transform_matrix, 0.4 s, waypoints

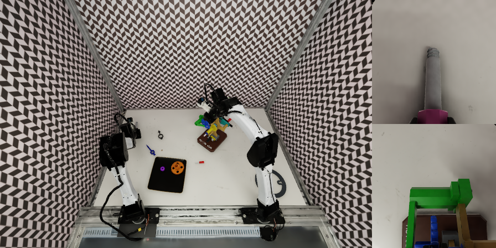R 480 -49 189, 37 40 -84, 74 -67 1, 5. L 521 431 21, 83 11 -55, 13 -99 0, 23. Camera -120 56 881, 63 1 -78, 0 -100 -2
right matrix: 0.559 0.743 0.367 0.480 0.627 -0.669 0.399 -0.049 0.542 0.007 -0.840 0.189; gripper: 0.005
left matrix: 0.545 0.135 0.828 0.521 0.077 -0.991 0.111 0.431 0.835 0.004 -0.550 0.021; gripper: 0.023

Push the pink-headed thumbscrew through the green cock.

right matrix: 0.560 0.744 0.365 0.480 0.627 -0.668 0.400 -0.049 0.541 0.005 -0.841 0.189; gripper: 0.000
left matrix: 0.550 0.130 0.825 0.521 0.071 -0.991 0.109 0.416 0.832 -0.001 -0.555 0.051; gripper: 0.000
